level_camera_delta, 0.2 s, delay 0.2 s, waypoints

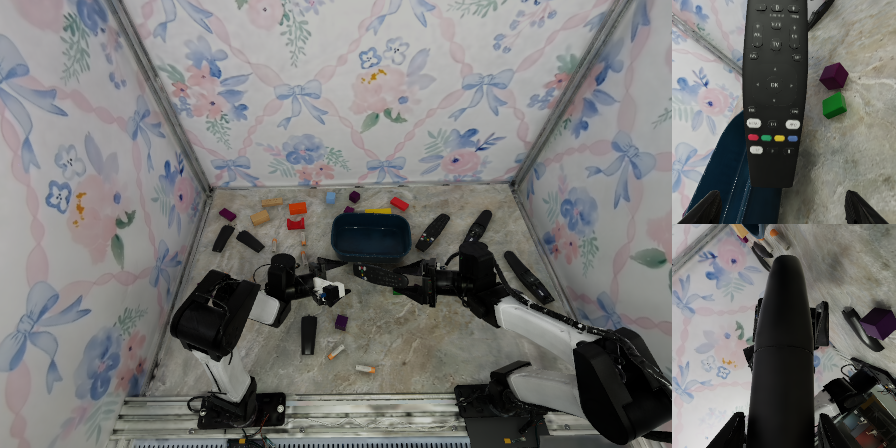R 139 718 370, -94 27 22, 6 74 -67, 39. L 4 786 413, 93 20 31, 9 70 -70, 76. Camera 882, -2 80 61, 100 2 0

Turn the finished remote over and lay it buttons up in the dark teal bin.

R500499501501499500461 L500496501504499499501
